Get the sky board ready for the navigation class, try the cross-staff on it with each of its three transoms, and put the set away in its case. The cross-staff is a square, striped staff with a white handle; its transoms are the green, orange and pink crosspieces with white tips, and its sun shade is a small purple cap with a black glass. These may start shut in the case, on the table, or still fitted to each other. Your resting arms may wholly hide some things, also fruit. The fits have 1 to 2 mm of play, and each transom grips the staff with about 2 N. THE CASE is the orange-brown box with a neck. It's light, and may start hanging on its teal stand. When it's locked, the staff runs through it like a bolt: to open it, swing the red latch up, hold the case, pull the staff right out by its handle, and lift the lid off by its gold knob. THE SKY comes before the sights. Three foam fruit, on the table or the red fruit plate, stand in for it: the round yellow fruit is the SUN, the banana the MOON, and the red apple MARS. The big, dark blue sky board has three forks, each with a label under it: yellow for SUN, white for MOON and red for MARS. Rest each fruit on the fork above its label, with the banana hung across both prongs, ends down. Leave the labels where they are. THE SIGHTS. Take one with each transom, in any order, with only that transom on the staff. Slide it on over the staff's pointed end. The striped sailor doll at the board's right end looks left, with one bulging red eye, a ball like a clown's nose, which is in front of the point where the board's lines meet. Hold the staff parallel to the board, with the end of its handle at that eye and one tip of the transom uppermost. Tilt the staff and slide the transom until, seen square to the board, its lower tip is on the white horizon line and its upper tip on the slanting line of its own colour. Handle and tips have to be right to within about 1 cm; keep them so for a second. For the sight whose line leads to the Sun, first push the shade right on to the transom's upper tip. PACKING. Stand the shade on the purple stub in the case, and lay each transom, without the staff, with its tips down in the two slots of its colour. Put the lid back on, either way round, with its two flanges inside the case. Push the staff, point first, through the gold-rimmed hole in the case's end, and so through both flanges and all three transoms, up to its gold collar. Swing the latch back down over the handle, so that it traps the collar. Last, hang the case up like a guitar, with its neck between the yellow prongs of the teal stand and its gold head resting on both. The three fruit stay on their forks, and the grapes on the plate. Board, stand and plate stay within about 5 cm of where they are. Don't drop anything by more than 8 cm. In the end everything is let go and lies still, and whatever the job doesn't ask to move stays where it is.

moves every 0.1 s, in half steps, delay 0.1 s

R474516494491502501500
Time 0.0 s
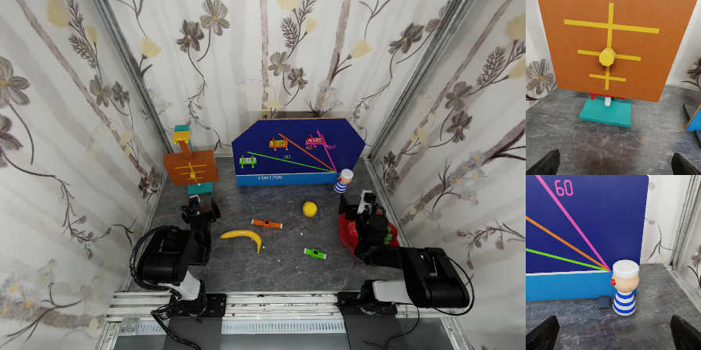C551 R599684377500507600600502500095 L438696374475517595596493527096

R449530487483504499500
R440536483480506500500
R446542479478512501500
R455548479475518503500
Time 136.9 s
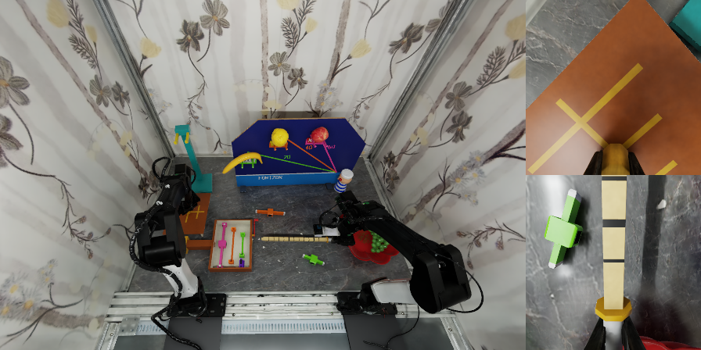C551 R575707336482598500500500600013 L421705369482598511569504573022

L489498541510506502490
L497500533510504502490
L497506529508504501490
L498512525506502500490
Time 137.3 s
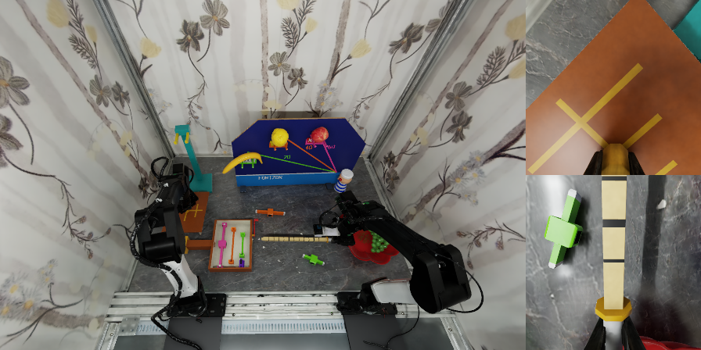C551 R575707336482598500500500600013 L420706372482597514570503572022

L499518519
L497522516
L498520514
L497514516
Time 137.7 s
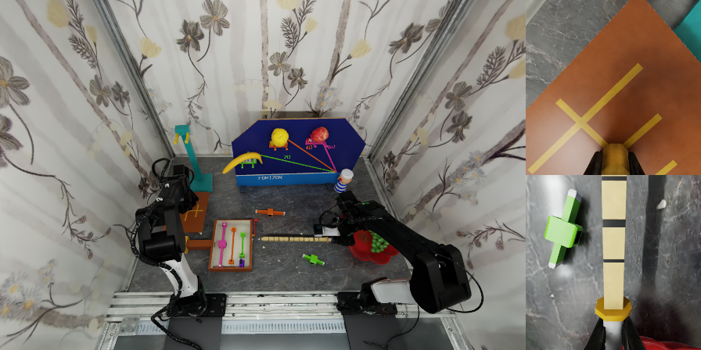C551 R575707336482598500500500600013 L420709372482597514570502572022

L499508517
L499502517
L500502515
L499502513
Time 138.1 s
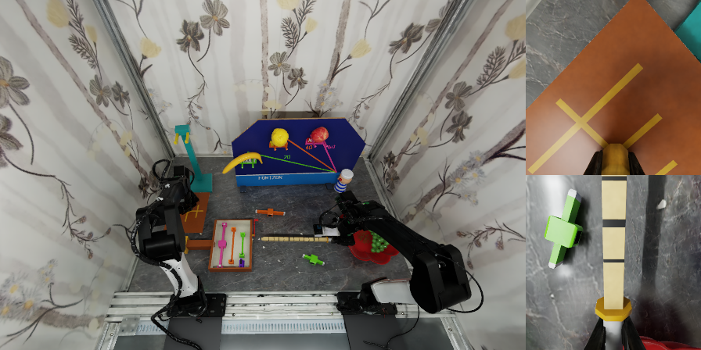C551 R575707336482598500500500600013 L419710372482597515570502572022

L499502513
L499500513
L500498511
L500494511
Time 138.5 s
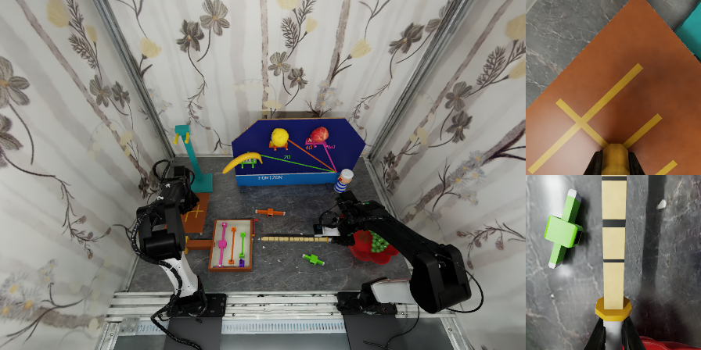C551 R575707336482598500500500600013 L419711373482597514570502572022

L500492511
L501492509
L499492508
L500496504
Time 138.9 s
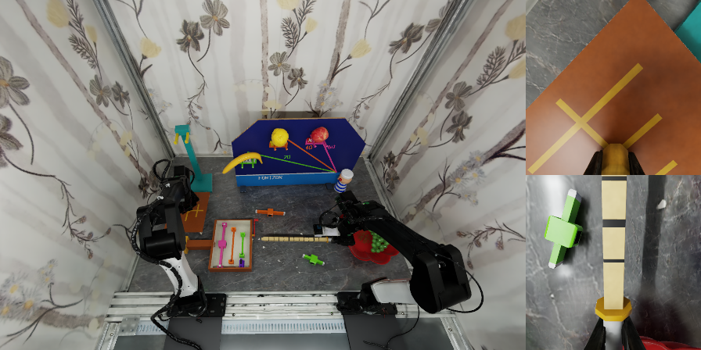C551 R575707336482598500500500600013 L419711374482597515570502572022

hold
hold
L501506498
L501512498
L501514498
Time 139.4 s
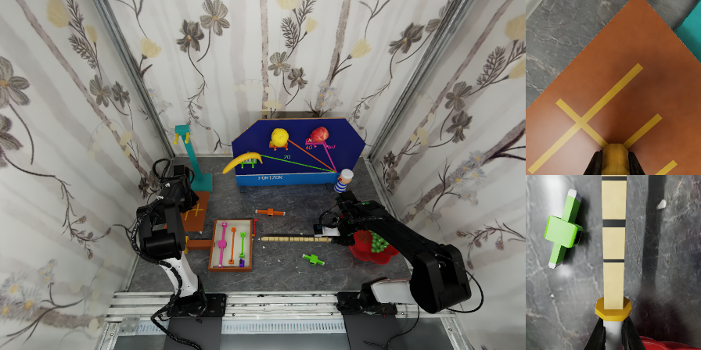C551 R575707336482598500500500600013 L419710374482597516570501571022

L502520496
L502524494
L502524490
L503528488
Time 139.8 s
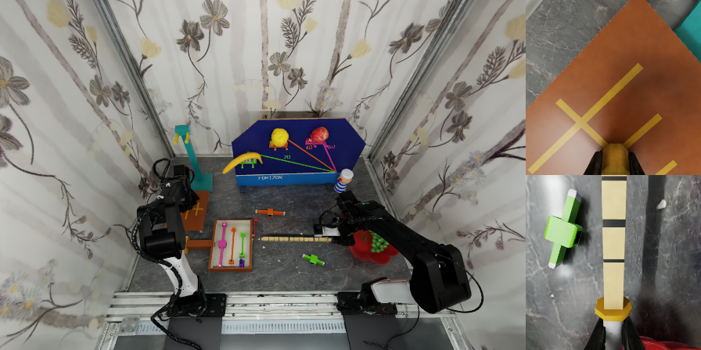C551 R575707336482598500500500600013 L419711376481597518570500571022

L502530486
L504528486
L502522486
L504520484
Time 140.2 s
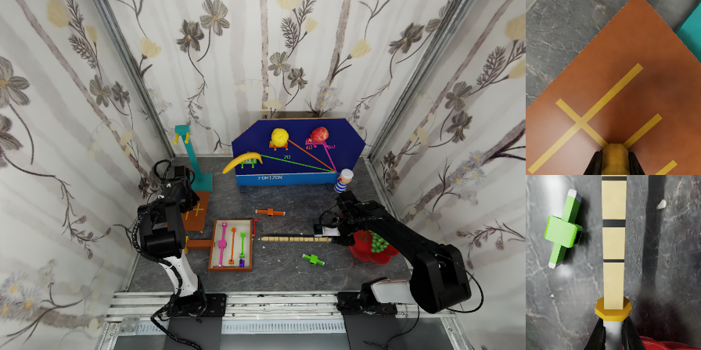C551 R575707336482598500500500600013 L419712376481597518570500571022

L503520484
L504520484
L503520484
L500500500500500500490
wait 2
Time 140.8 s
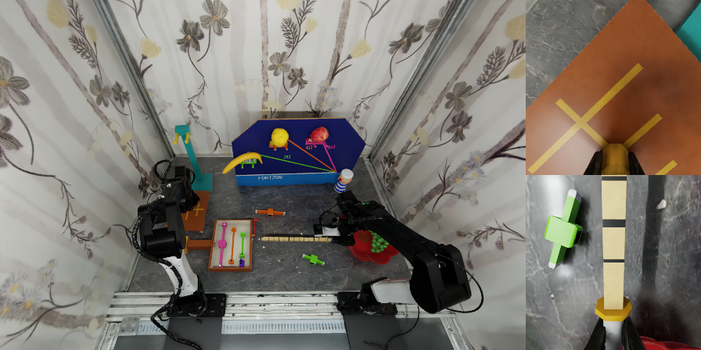C551 R575707336482598500500500600013 L419712376481596518570500571022

hold
L501498498500500500522
L501498498500500500522
L501498498500500500519
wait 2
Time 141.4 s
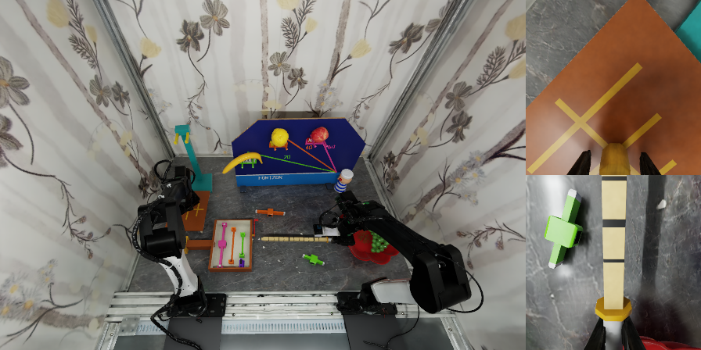C551 R575707336482598500500500600013 L419713376481596518570500571042

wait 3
L508466490500502500500
L518432484
L530420476497514501500
L540410478501526503500
L549426475501538503500
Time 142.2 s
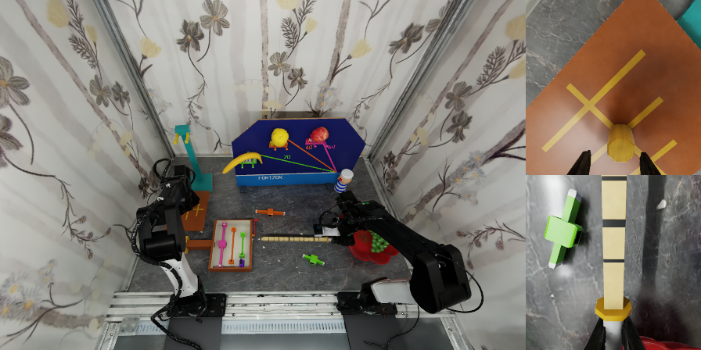C551 R575707336482598500500500600013 L422706373482597517573502568042

L554448470497546503500
L557466468494550504500
L559480464492554503500
L560484466490554502500
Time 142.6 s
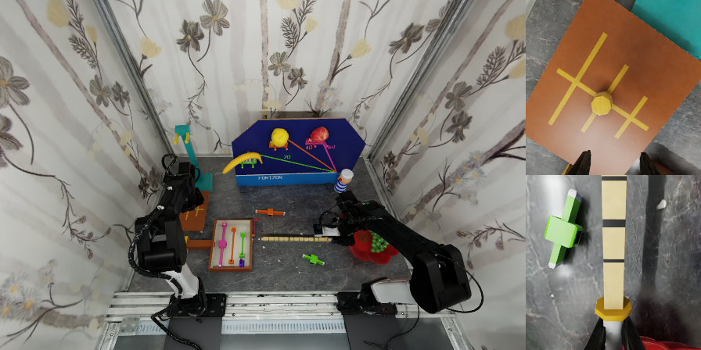C551 R575707336482598500500500600013 L429700370484597520585503552042

L560482471492554503500
L559480477494554504500
L560484475494556504500
L559486479492556503500
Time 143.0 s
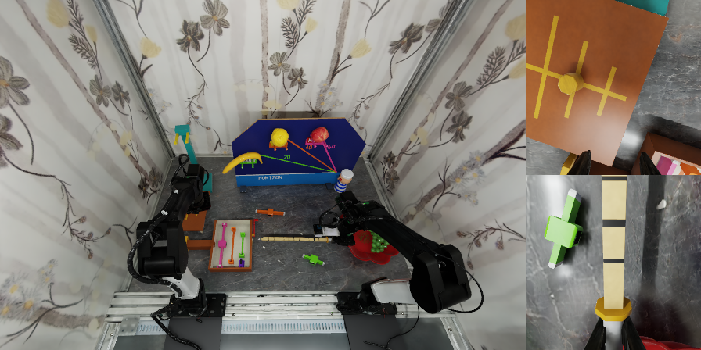C551 R575707336482598500500500600013 L439699366488597519597507524042

L559488479492554503500
L560488482493554501500
L561486484495554502500
L560486486495554502500
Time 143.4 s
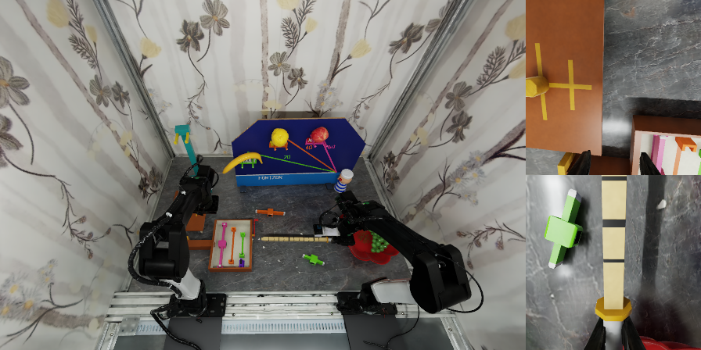C551 R575707336482598500500500600013 L447699365491598517600509500042

L560486491495554502500
L561486493495554502495
L562486498497554501495
L561490504497554501500
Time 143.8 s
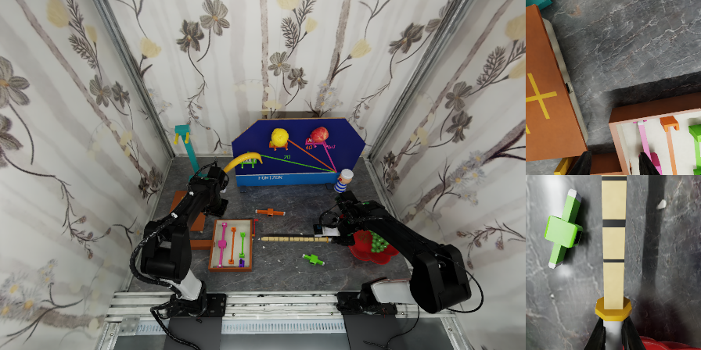C551 R575707336482598500500500600013 L456699363495599515596509473040

L562496507495554502500
L563498509492554503500
L564500507492554503500
L563500509493554501500
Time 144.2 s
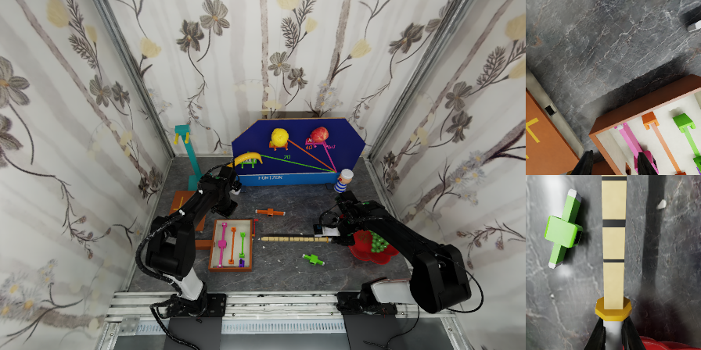C551 R575707336482598500500500600013 L467700364497599514583510445038

L564500507493554501500
L565502510493554501500
L567502511493556501500
L566504513493556501500
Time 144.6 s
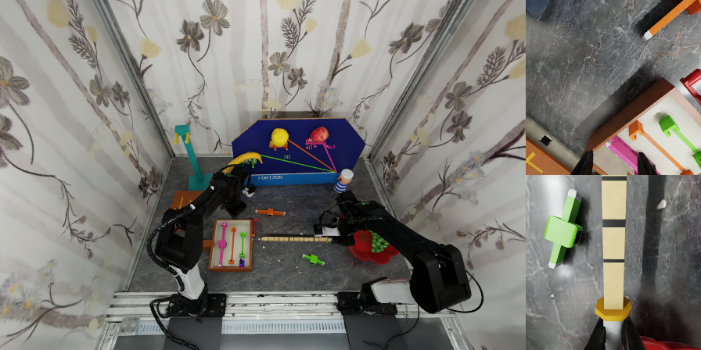C551 R575707336482598500500500600013 L475701366499599511568509427038

L566506513491554501500
L566508514490554502500
L566510514490554502500
L567512515490556502500
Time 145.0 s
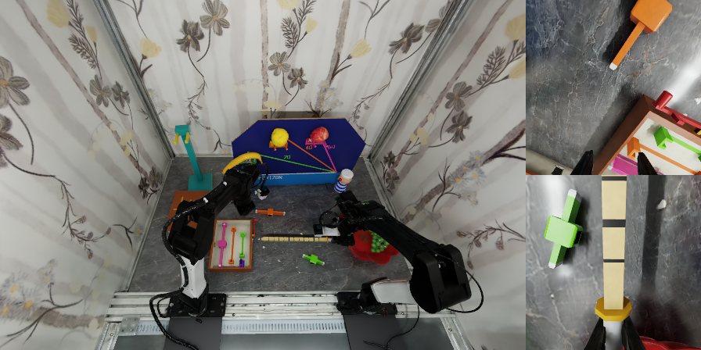C551 R575707336482598500500500600013 L487703370500600508543507410038

L567512515490556502500
L563514516490552502500
L556512512490546502500
L544512508490540502500
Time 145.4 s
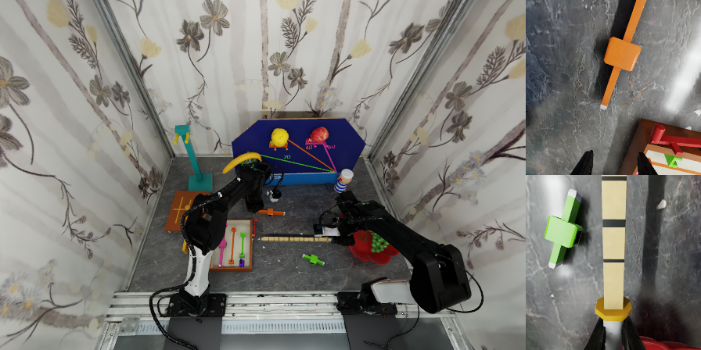C551 R575707336482598500500500600013 L496706373500600505521505402038

L528506501491528501500
L522504499491522501500
L522502499491520501500
L525502502494520500500
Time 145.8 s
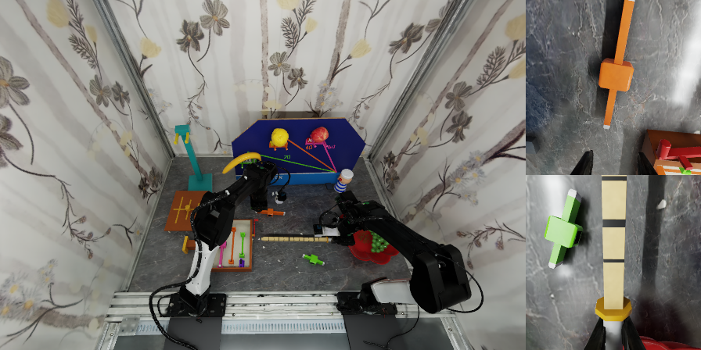C551 R575707336482598500500500600013 L500708376499600503506503400038

L525506497494518500500
L522506494491516501500
L523504497491516501500
L524504499494516500500
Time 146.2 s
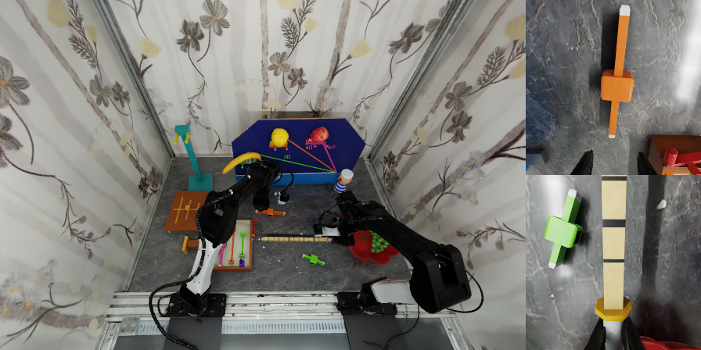C551 R575707336482598500500500600013 L503709378499600502498502400038

L518504494494512500500
L513502490494508500500
L508500490494506500500
L508498490494504500500
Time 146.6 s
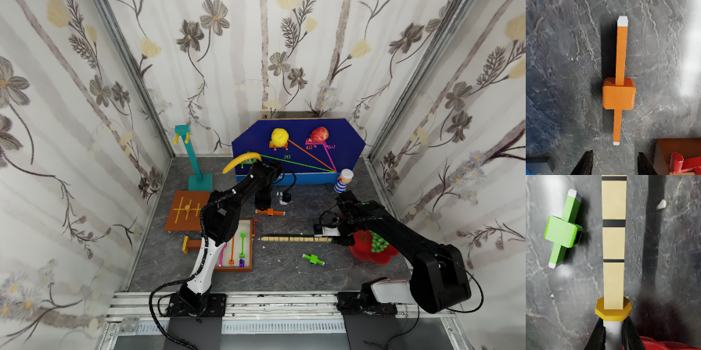C551 R575707336482598500500500600013 L504709378498600502494502400038

L508500490494502500500
L508500490494502500500
L508500492
L505500493
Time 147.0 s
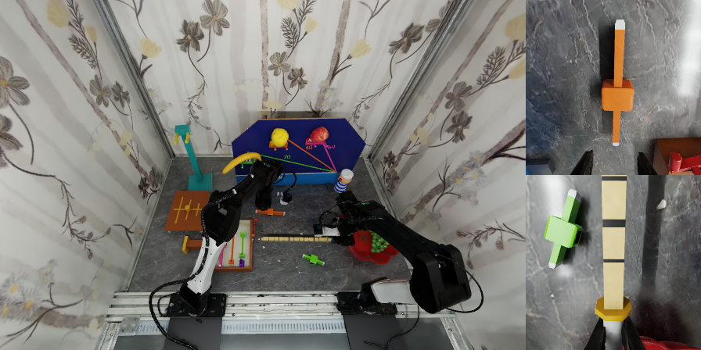C551 R575707336482598500500500600013 L505709378498600500493500400038

L502500496
hold
hold
hold
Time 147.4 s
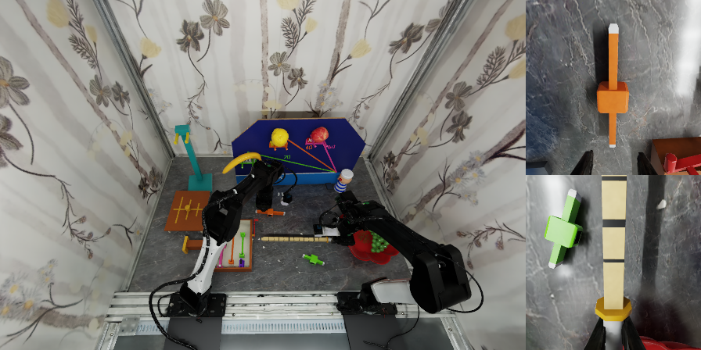C551 R575707336482598500500500600013 L506709377499600499493499400038

hold
L504520502
L506534500
L508546501
L508546501
L507542503
L505534504503500497500
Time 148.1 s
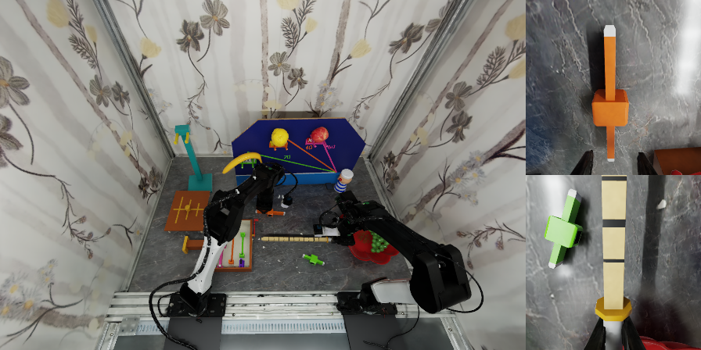C551 R575707336482598500500500600013 L506715377498600498492498400038

L503532503
L501530503
L504524506
L504522506
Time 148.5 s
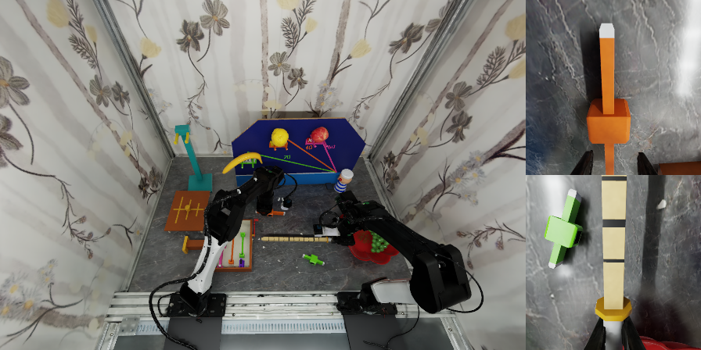C551 R575707336482598500500500600013 L506719376499600498492498400038

L503524503
L501522503
L500520500
L500516500
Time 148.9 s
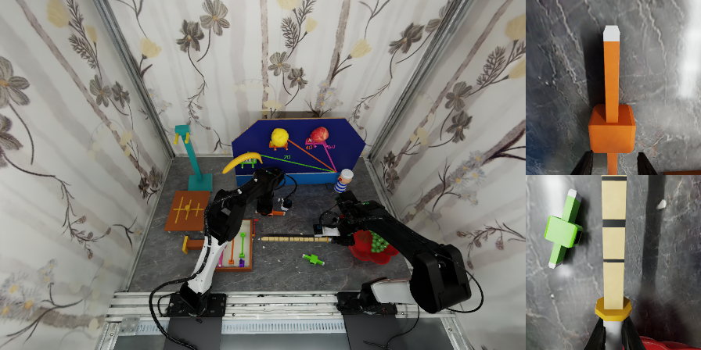C551 R575707336482598500500500600013 L507720377499600499492499400038

L498514499
L498512499
L498512499
L498510499
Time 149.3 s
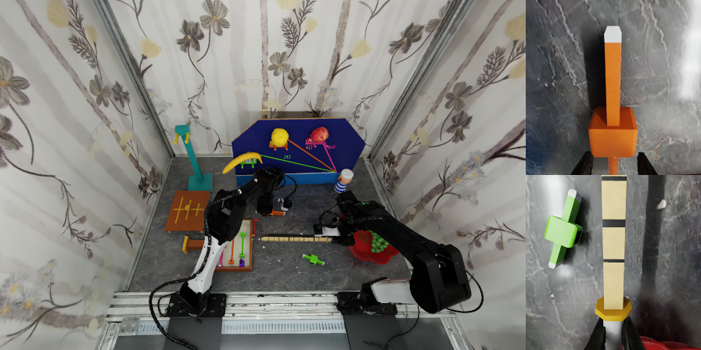C551 R575707336482598500500500600013 L507721377499600499492499400038

L500506500
hold
hold
hold
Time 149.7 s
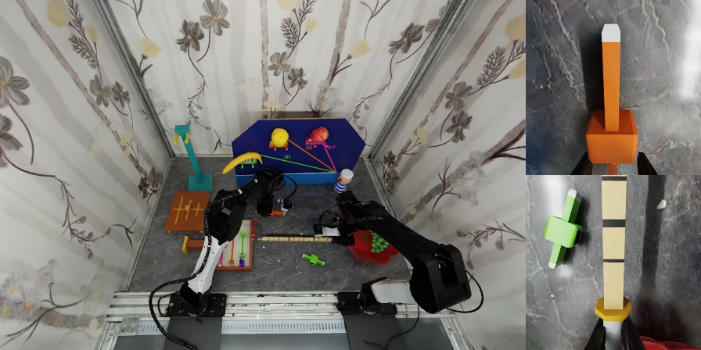C551 R575707336482598500500500600013 L507722377500600500492500400038

L498500499499498502462
L498500499499500502462
L498500499500500500484
L498500499500500500494
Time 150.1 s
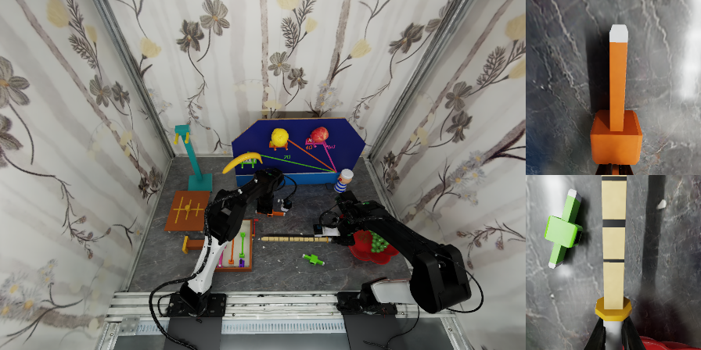C551 R575707336482598500500500600013 L507722377500600500492500400007

L498500499500500500494
L498500499499500502494
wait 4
L498470499
L498440499
L499434502
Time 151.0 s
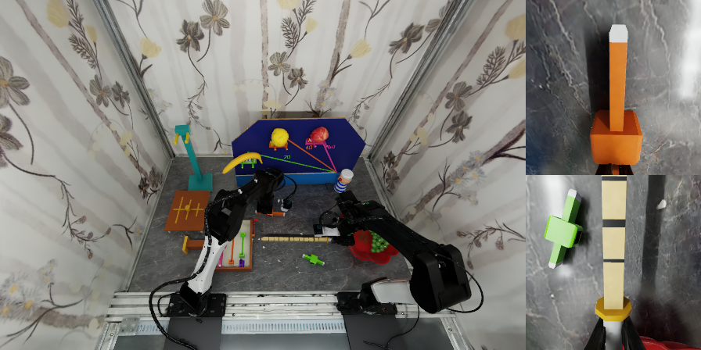C551 R575707336482598500500500600013 L507721377499600499492499400007

L493420491503494497494
L481416473504490495494
L476408464507486494494
R501498513510502498490 L473386461511482489494
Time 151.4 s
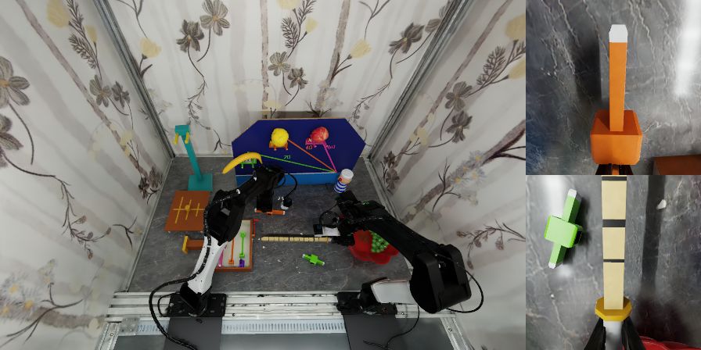C551 R575707336482598500500500600013 L505714374498600497494497400007

R502498527519504497490 L472380462515478485494
R503498538528506496490 L468386456515476485494
R505496535526506496490 L478414465512482488494
R504494543530508495490 L477420467512478486494
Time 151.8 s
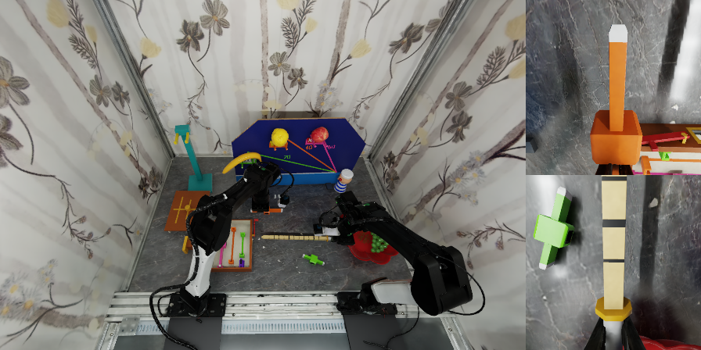C551 R575707338483598507502493600013 L501699367502600503503503400007

R503494549535508495490 L473420465511474483494
R502494551536508496490 L472422464511474483494
R503490560544510494490 L472410469518466477494
R502488572551512493490 L470412468522460474494
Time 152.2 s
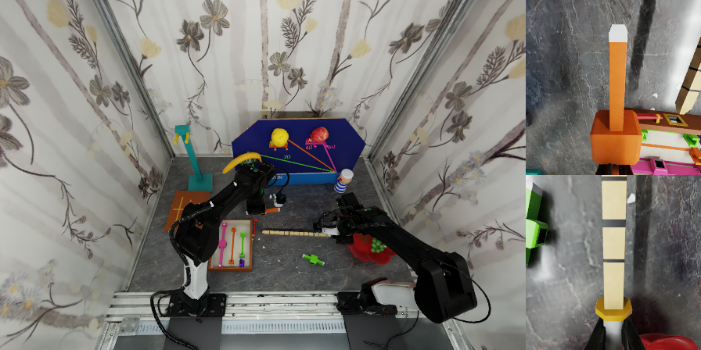C551 R576708343485597520504481598013 L497691361506600507513506401007

R503484581557512494490 L469422470522454473494
R503482590561514495490 L476428479526450470494
R504476595565516495490 L483438493527448468494
R502470598567516496490 L487448501528448469494
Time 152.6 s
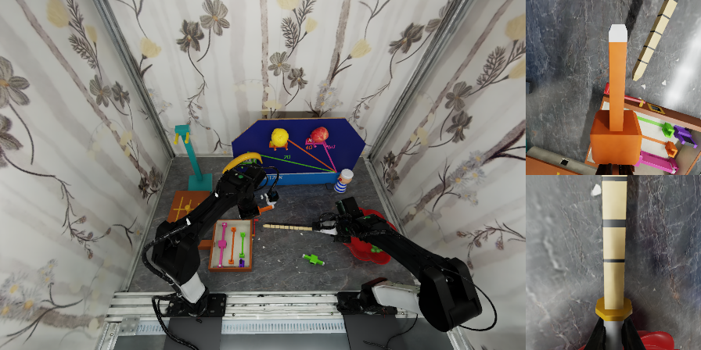C551 R577710349489592537506463593013 L492684354512598514532510406007

R501464602569516496490 L490456509528448469494
R501456607570516499490 L492462514531448467494
R499456586558514501490 L494468524533446468494
R496458566542510503490 L496472531533446468494
